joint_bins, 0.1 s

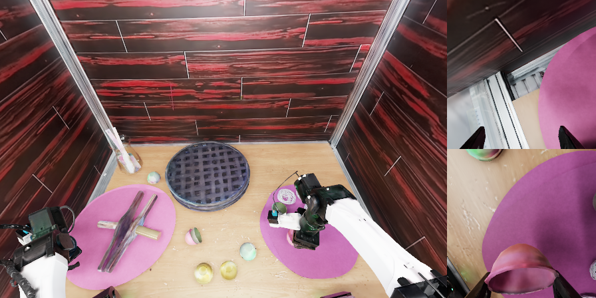R joints 11 75 57 -69 -6 -62, 204 -242 112, 2 11 -99, 96 -29 -1, 58. L joints 35 47 44 -61 -32 -18, 98 481 160, 0 65 -76, 87 -37 -31, 70. Camera -75 -27 796, 70 3 -71, 2 -100 -3

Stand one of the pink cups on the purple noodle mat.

117 130 124 129 140 128 151 128 128 128 128 128 128 190
